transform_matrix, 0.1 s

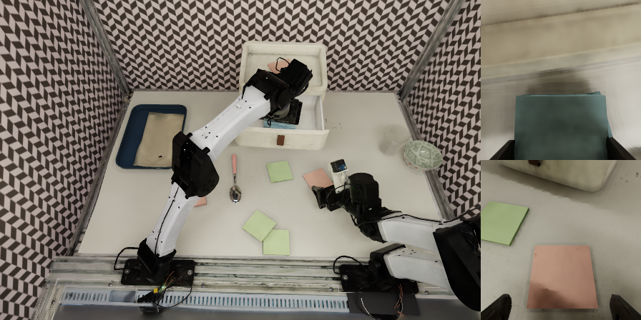R 272 -193 42, 76 34 -55, 40 -92 0, 85. L 421 -35 206, 54 -11 -83, -19 -98 0, 75. Camera -198 47 859, 57 4 -82, 3 -100 -2
right matrix: 0.506 0.399 0.764 0.272 0.216 -0.917 0.336 -0.193 0.835 -0.005 -0.551 0.042; gripper: 0.085
left matrix: 0.818 -0.191 0.542 0.421 -0.160 -0.982 -0.106 -0.035 0.552 0.000 -0.834 0.206; gripper: 0.075

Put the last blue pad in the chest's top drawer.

right matrix: 0.506 0.399 0.765 0.272 0.216 -0.917 0.336 -0.193 0.835 -0.005 -0.550 0.042
left matrix: 0.830 -0.190 0.524 0.424 -0.155 -0.982 -0.111 -0.032 0.535 0.011 -0.845 0.200; gripper: 0.034
